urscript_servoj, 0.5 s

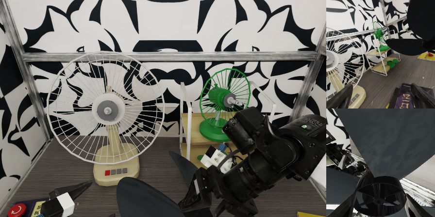R joints 32 80 85 -73 -32 35, 205 -72 272, -2 62 -78, 6 -78 -62, 77. L joints -10 52 6 59 36 9, 252 152 240, 66 -74 14, -69 -67 -27, 90. Camera -52 6 671, 85 0 -52, 0 -100 0
servoj([0.5647, 1.4008, 1.4866, -1.2756, -0.5590, 0.6024]) # right
rq_move(39) # right
servoj([-0.1732, 0.9064, 0.1045, 1.0222, 0.6225, 0.1571]) # left
rq_move(0) # left

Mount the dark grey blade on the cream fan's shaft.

servoj([0.4942, 1.2999, 1.4794, -1.1537, -0.9129, 0.6299]) # right
rq_move(72) # right
servoj([-0.3620, 0.8759, 0.2692, 1.0754, 0.8247, 0.2757]) # left
